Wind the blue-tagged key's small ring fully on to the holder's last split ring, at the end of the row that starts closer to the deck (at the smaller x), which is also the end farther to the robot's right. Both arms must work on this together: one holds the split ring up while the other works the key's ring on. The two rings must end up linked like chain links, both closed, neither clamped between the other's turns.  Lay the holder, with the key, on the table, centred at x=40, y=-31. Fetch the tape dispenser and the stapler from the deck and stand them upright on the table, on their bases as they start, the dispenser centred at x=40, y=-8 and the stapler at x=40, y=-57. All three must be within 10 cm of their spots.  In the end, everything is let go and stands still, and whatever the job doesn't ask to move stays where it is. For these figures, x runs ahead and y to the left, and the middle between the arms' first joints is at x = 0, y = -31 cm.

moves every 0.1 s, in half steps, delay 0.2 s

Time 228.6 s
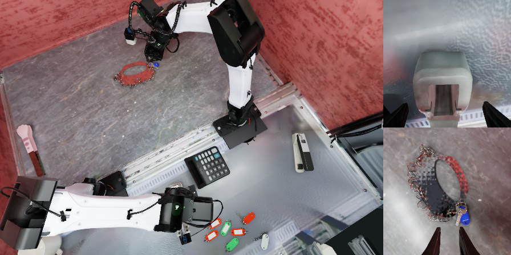C573 R453656376448585506513500599020 L485670237497600501404497471090

L512518499
L512512499
L510506498
L510504498
L509502500
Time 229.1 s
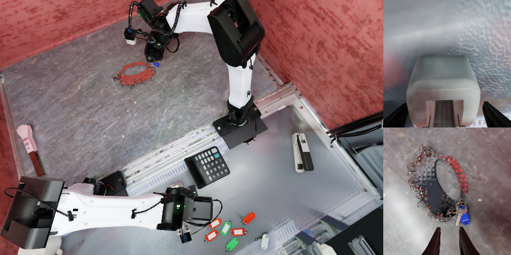C573 R453656376448585506513500599020 L486672237497600501404498471090

L507502499500500496460
L507504499499500497460
L504502500499500497460
L504502500499500497460
L504502500499500497460
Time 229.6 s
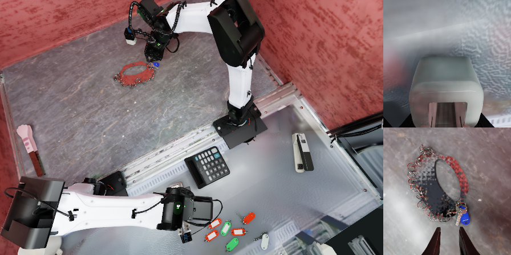C573 R453656376448585506513500599020 L486672237498600501404498472053

L505502498499500497460
L503502499
L503502499
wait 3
R511494501498516495540 L503482499
R519488503497532492540 L502462501
R526482502495542488520 L506434510499494497490
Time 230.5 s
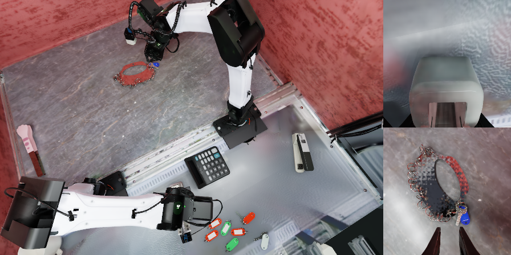C573 R453656376449585507514500599040 L486672237498600501404498472052

R531484501494546486500 L508406520499490497490
R528492494493538487500 L508402523500488496490
R526496493493536487500 L503404542500482496490
R527494496492536489500 L494412558500478500490
R528492494492536489500 L493412573500474500490
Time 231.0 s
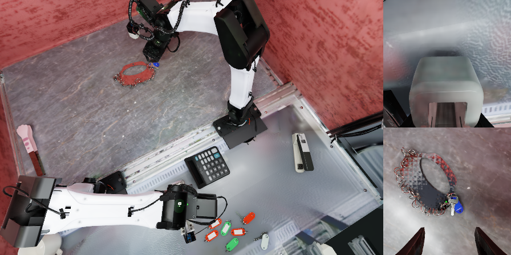C573 R458653378456588518538500593060 L489664239499600501405500468052

R519492494496526491500 L493426553498480499490
R519490494496526491500 L490436553498482499490
R522490493496528491500 L484440560500482500490
R528488494493534492500 L487438577499478497490
R522490493495526493500 L491444561500482496490
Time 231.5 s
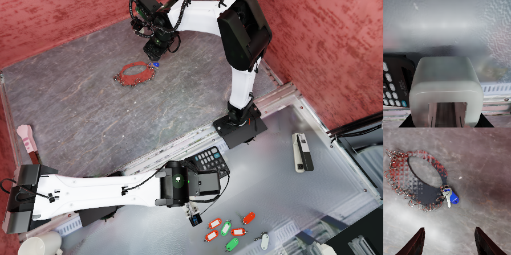C573 R462651378464591523554501584060 L489656252497600501411498454052

R523490494495526493500 L487450559499484497490
R525492495495528493500 L483454563501484498490
R530492495493532492500 L481452576501480498490
R523492494495526493500 L484460561501482498490
R525490495495528493500 L480464560500484500490
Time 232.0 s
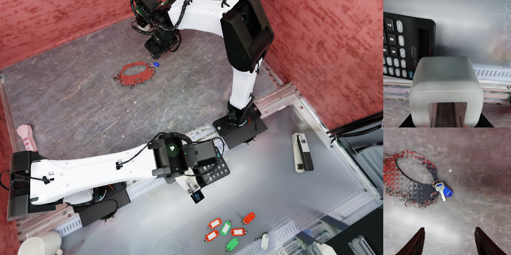C573 R466650378471592525568501573060 L487651267499600501419499442052

R530492495495530493500 L474468563499484502490
R534490495493534492500 L469468576499482502490
R527492496495526493500 L476472559500484500490
R529492497495528493500 L473472556500486500490
R531492496495530493500 L468474557498486499490
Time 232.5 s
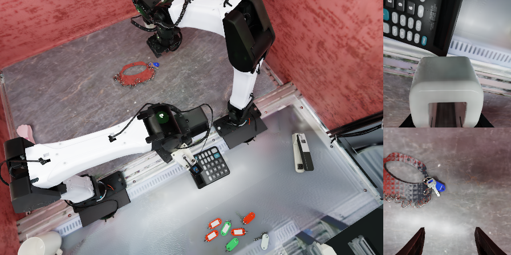C573 R469649378477594527579502562060 L484649280499600501427500432052

R539492495493534492500 L463472571498482499490
R531492496497526494500 L469474558498484499490
R535492498495528493500 L468474553498486499490
R538492500495532493500 L461476552498486499490
R543492500492536494500 L454476562498484499490
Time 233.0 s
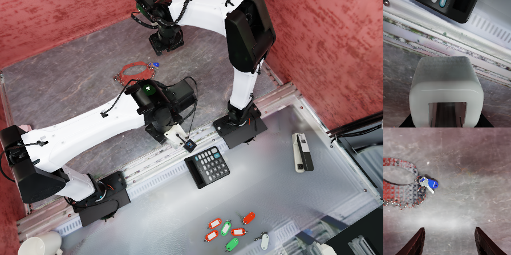C573 R473648378483595527588502548060 L478648293499600501435500424052

R536494501495528493500 L462476550500486500490
R537494499495530493500 L460476547500486500490
R539492498495532493500 L454478548498486499490
R544492498494536495500 L444478559498482499490
R539492498497528494500 L454478548498486499490
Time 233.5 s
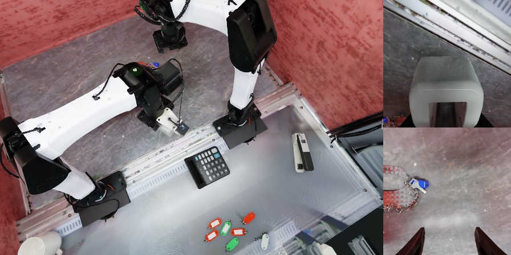C573 R478647378490596526595502530060 L470647304499600500444500417052

R539492498497528494500 L454480541500488500490
R540494496495530493500 L450480539498488499490
R547494497492534494500 L440480550498484499490
R539494495494528495500 L449480541498486499490
R539494494494528495500 L449480537500486500490
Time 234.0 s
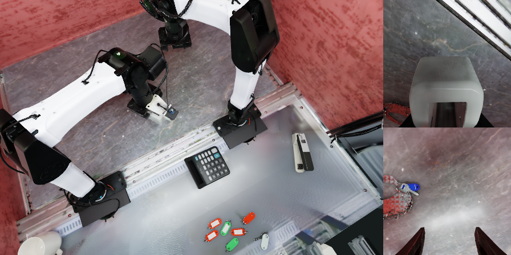C573 R484646379495597524599502512060 L459648316499600500454499411052

R542492493494530495500 L444482534500486500490
R548494496494534495500 L433482542501482498490
R539496494495528493500 L444482534501486498490
R539496494495528493500 L444482534501486498490
R543496491493530492500 L444482534501488498490
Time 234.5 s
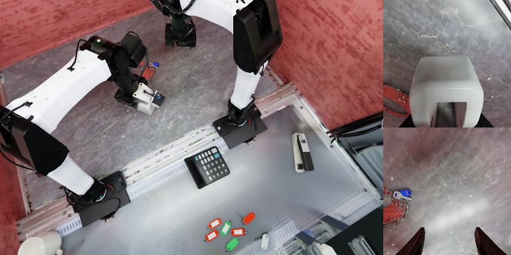C573 R489645379498597523600503496060 L448648323499600499464499407052

R549494492492534494500 L433484542501484498490
R542494493494526495500 L443484531501486498490
R541494490494528495500 L443486527501486498490
R542496488494530495500 L440486525501486498490
R549498488492534494500 L428488530501484498490
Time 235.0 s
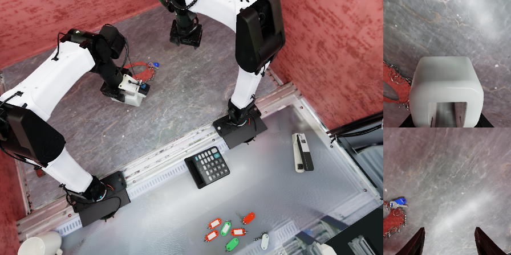C573 R495644380501598520597504477060 L434649331499600499475498403052

R541500487492526494500 L441486526503486499490
R544502485492526494500 L440488523504486497490
R545502483489528494500 L439490522504486497490
R552502482489534494500 L427494527504484497490
R544506480488526493500 L439492522503486499490
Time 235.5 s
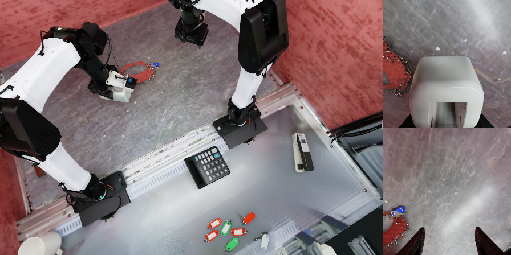C573 R500642381503598519591505460060 L422651335499600498485498401052

R543508475488526493500 L440492520504486497490
R545510474487528495500 L438492519505486498490
R552510473487534495500 L425496522505484498490
R543510475487526495500 L439494518505486498490
R542510472487526495500 L440498516503486499490
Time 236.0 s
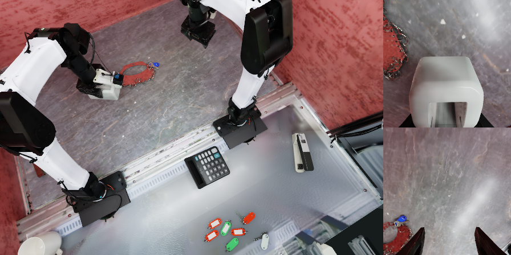C573 R507641381505598517582505443060 L407654337499600497496497400052

R544512471487528495500 L438502515504486500490
R552510471486532497500 L426510515503482499490
R542510472487526495500 L439502513504486500490
R541510470486526497500 L441512510504486500490
R544512469484528496500 L444520511505486498490
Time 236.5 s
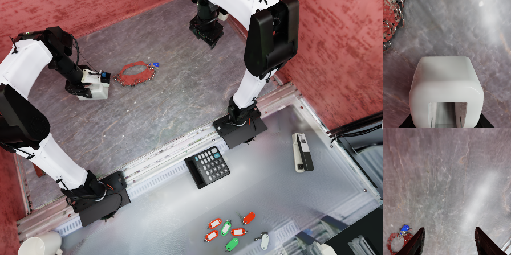C573 R514640380506599514570506429060 L393660339500600496508496400052

R551510468484532496500 L441530510504484500490
R541510470487524495500 L453526503501486498490
R540510467486526497500 L468532501501490498490
R541512465486528497500 L482530504501494498490
R545510467486530497500 L486532504501494498490
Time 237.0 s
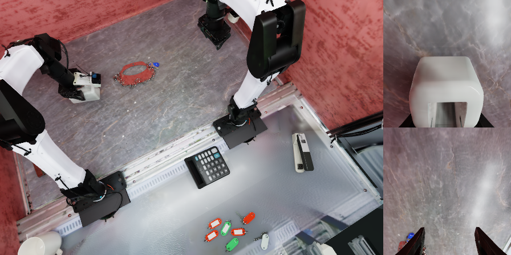C573 R520640379506599512558506419060 L384666340500600498516498401052

R538512466486524497500 L485528503501494498490
R534510466486522497500 L487518502501494498490
R531512467484520496500 L492506503
R530512468484518496500 L496502503
R528512467484516496500 L498502499
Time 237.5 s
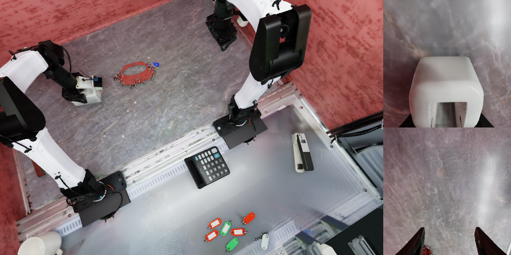C573 R526639378506599510544507411060 L382673341500600498518498402052

R527512467486516497500 L497504496
R527512467486514497500 L497506496
R524512467486514497500 L497508496
R519512469486510497500 L497508496
R513512471487506495500 L497508496
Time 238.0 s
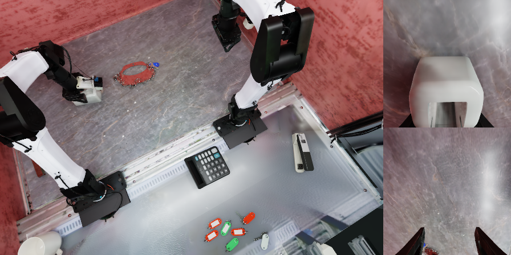C573 R530639378506599509534507406060 L382673341499600499518499402052

R509512471487502495500 L497508496
R509512471487502495500 L497508496
R508512472485500494500 L497508496
R508512472485500494500 L497508496
R508512477487500495500 L497508496
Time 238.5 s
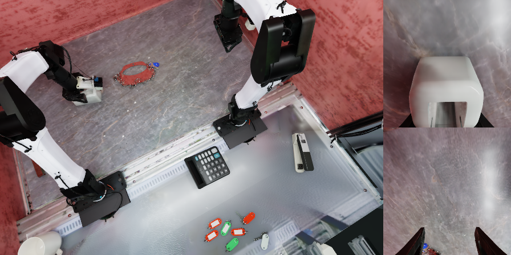C573 R531639377506600508532506405060 L382673341499600499518499402052

R507510483490500497500 L497508496
R505508491495500497500 L497508496
R501504498 L497508496
L497508496
L497506496
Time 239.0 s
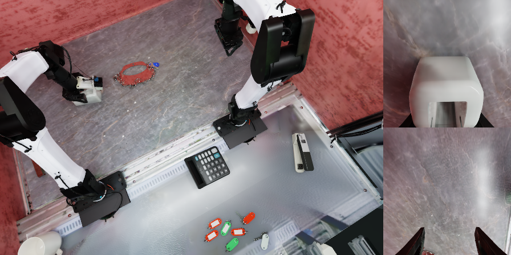C573 R532641373507600503532500405060 L382673341499600499518499402052

L497508496
L497508496
L497508496
L497506496
L497506496
L497506496
R522498496499516502500 L497506496499496497539
R542498488499532502500 L497506496499496497539
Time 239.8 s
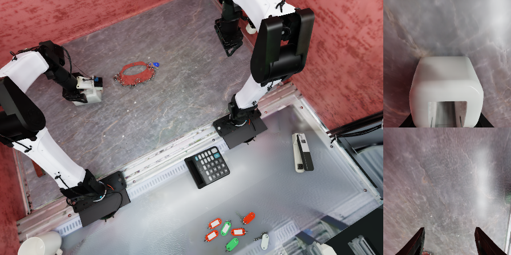C573 R532641374508600502531500405060 L382673341499600499518499402052

R560498480500546504500 L497506496499496497532
R563496470500550504500
R562490465502552505500 L505494498
R558488463503552506500 L505494498
R555492459501552507500 L505480498
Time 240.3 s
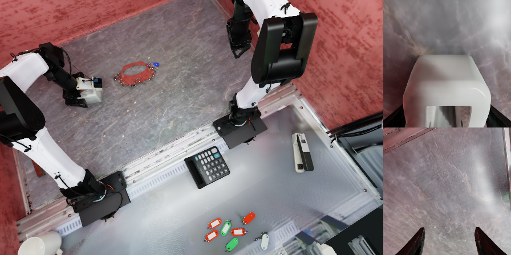C573 R543641371508600500505499400060 L381675341500600499519499402090

R555494456501552507500 L504464497
R554494454501550507500 L503434499
R552494453503550508500 L501408503
R551494450503550506500 L502394501
R550496447503550506500 L504392493
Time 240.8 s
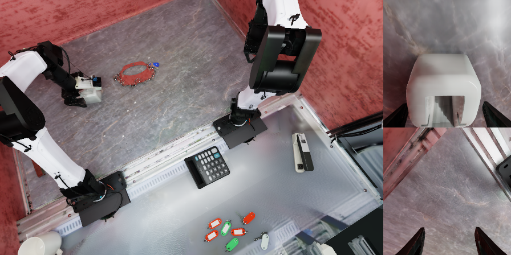C573 R558641364506600497469499405060 L381670342501600498520498402090

R549496445502550505500 L506406489
R550498443502550505500 L507418488
R550498438502548505500 L505438487
R548500435503548504500 L504452488
R526498455503530504500 L504458493
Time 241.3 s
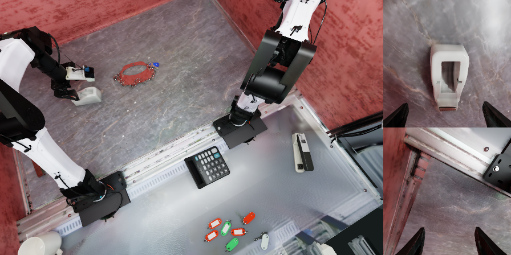C573 R570641355504600496439499421060 L381660342501600497520497402090

R524498454501526503500 L503460499507502504500
R530500448501528503500 L502460501507502504500
R529500450502526501500 L501464503507502504500
R528502442500526500500 L501476503
R530500439501524498500 L500492500
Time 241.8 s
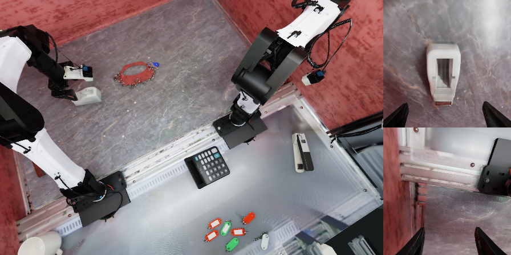C573 R581642342502600494417498445060 L381655341501600498520498402090

R534502436499526497500 L499504497
R534504432497522496500 L498506499
R533506429497520496500 L497506501
R538506423498522495500 L497506501
R529504445498512495500 L497506501
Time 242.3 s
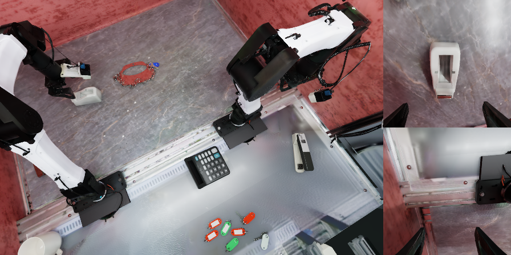C573 R587643329500600492407497464060 L381654341501600499520499402090

R526508446498508495500 L497506501
R527512440497506496500 L497506501
R531516424496512495500 L499506502
R526512441496506495500 L499504502
R524514442496502495500 L500504500
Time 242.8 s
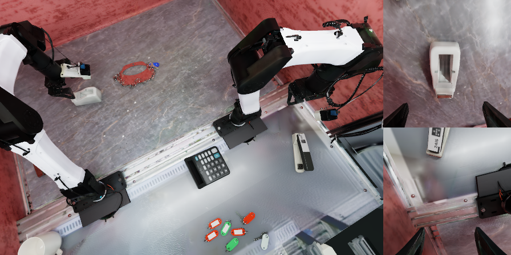C573 R592644315499600491402497479060 L381654341500600499520499402090

R524516433496502495500 L499504502
R527522419495506497500 L499504502
R524516438496502495500 L502504501
R524520441496498495500 L502504501
R524522433495498493500 L500504500
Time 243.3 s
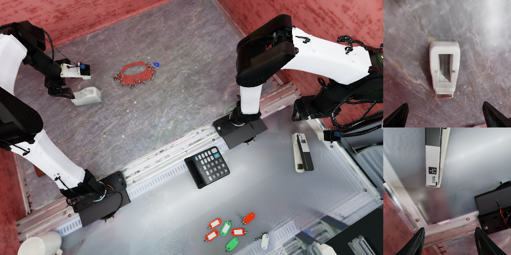C573 R595648302498599488401496488060 L381654341500600499520499402090

R525528423494500495500 L499504502
R521524439494498495500 L499504502
R527524449495494493500 L500504500
R528522456497492494500
R528524456497494494500
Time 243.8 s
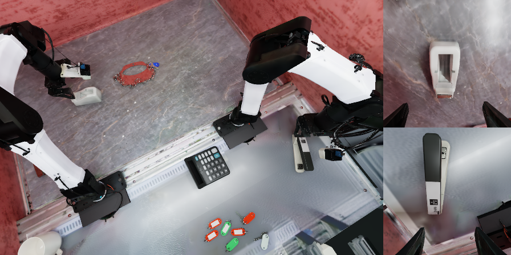C573 R597653289498599486400496492060 L381654341500600499520499402090

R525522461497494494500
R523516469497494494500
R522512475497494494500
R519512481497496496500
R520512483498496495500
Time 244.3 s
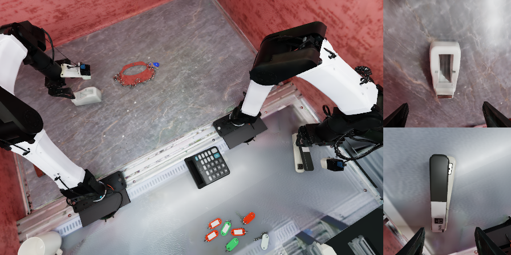C573 R600657283498599486400497492060 L381654341500600499520499402090

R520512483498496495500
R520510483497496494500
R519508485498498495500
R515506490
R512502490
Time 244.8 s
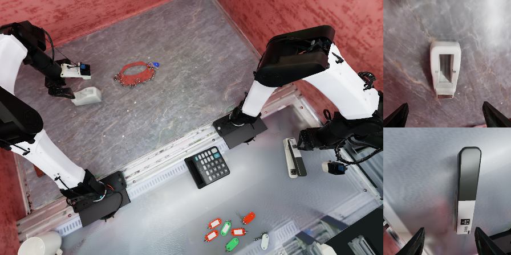C573 R602660281498599485400497491060 L381654341500600499520499402090

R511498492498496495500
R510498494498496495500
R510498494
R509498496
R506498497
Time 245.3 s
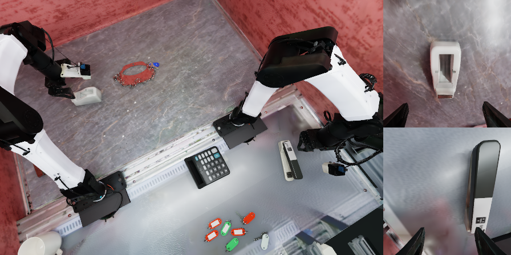C573 R602660280498599485400497491060 L381654341500600499520499402090

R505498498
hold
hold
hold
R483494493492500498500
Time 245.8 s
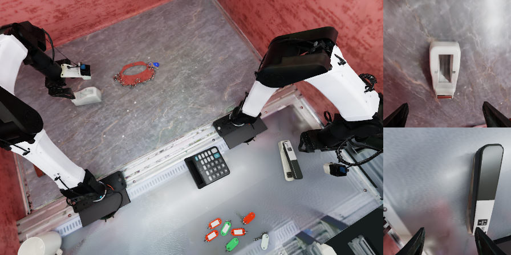C573 R603660280500599485401498490060 L381654341500600499520499402090

R466490487483498498504
R451486477471496496500
R447482468460496495500
R455490461451494495500
R465496459446494494500
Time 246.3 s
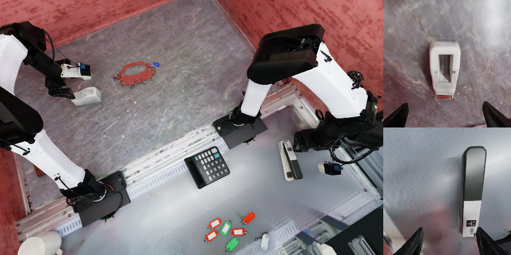C573 R596660279501597476401499489064 L381654341500600499520499402090

R479514458457494496500
R495524459469496495500
R507516465479498493500
R513518471485498494500
R513520475489500494500
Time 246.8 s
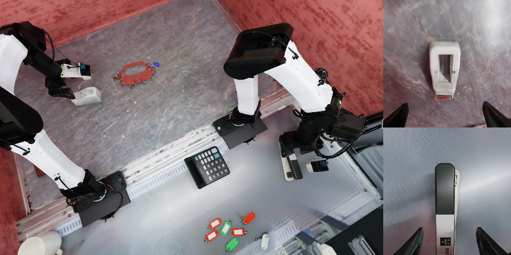C573 R589664274503590457401497486064 L381654341500600499520499402090

R511526479493500496500
R507524483493500496500
R509518487493500496500
R510514489495500497500
R508514489
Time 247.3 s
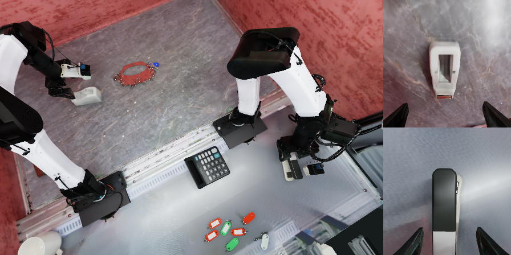C573 R589669272505589454401498485064 L381654341500600499520499402090

R506516489
R505518491
R505512491
R506506492
R505502494
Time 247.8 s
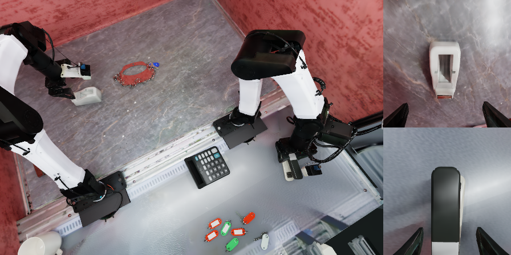C573 R590673271505589454401498485064 L381654341500600499520499402090

R503502495
R502502496
R500502496497502501460
R500500496497502501460
R499500497497502501460
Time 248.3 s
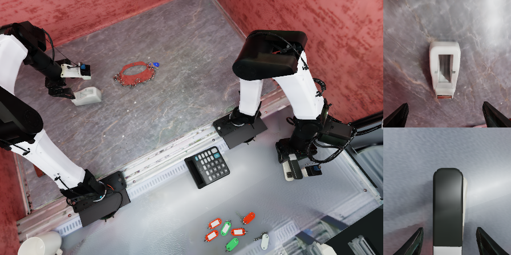C573 R590673270506588453401498485045 L381654341500600499520499402090

R498500499498500499474
R499500497498500499475
R499500497498502499475
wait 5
R497480501
R496460503
R493426514499500502490
R495394522
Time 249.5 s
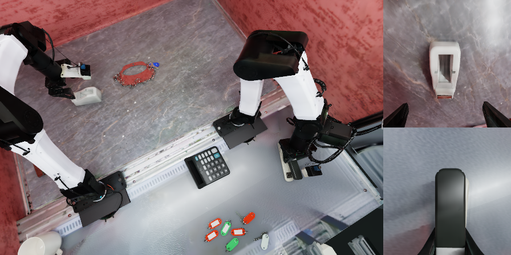C573 R590673270505588453401497485026 L381654341500600499520499402090

R497374548497494496490
R487376572499492497490
R474404588503488504490
R468428587505490507490
R466442582504492509490
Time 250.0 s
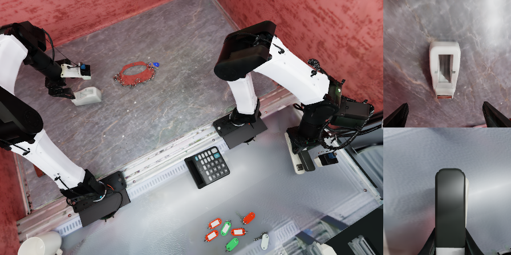C573 R592653280512587451403501478026 L381654341500600499520499402090

R471456555502498505490
R476456555501494503490
R476458562500488500490
R481452578499480497490
R484460552499488497490
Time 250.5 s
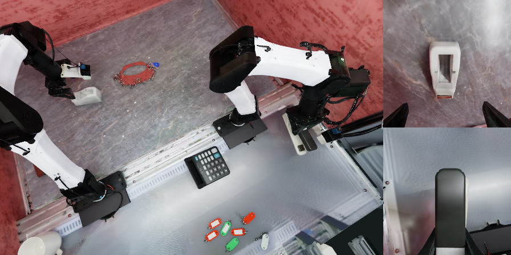C573 R589647294514588454406498467026 L381654341500600499520499402090

R480462551499488497490
R479466557500482500490
R483466563500476500490
R482468565500474500490
R478472568500472500490
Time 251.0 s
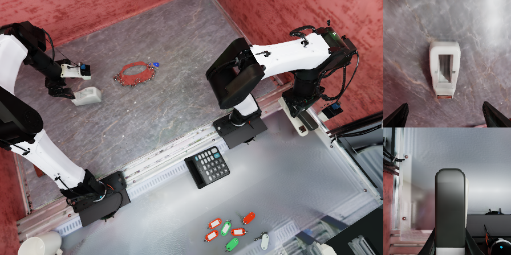C573 R588642310524588458414499449026 L381654341500600499520499402090

R479476552499478502490
R478478554500476500490
R476478558499472502490
R478480547499476502490
R478480550499474502490
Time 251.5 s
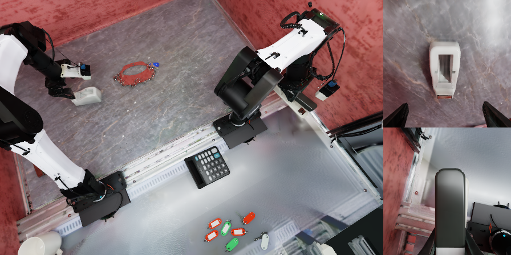C573 R586641324533587465428500431026 L381654341500600499520499402090

R473482556499470502490
R466484573499458502490
R464484576500456500490
R475484548502474501490
R474486550502474501490
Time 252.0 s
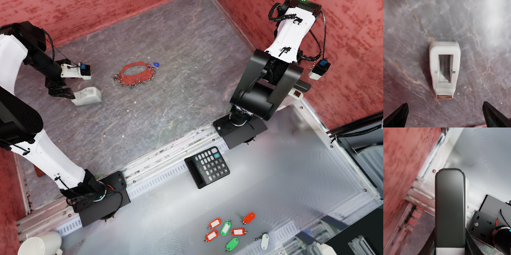C573 R581641338542587474449499414026 L381654341500600499520499402090

R469486558502470501490
R470486552502472501490
R468488557504470502490
R462488559504468502490
R464488551504472502490
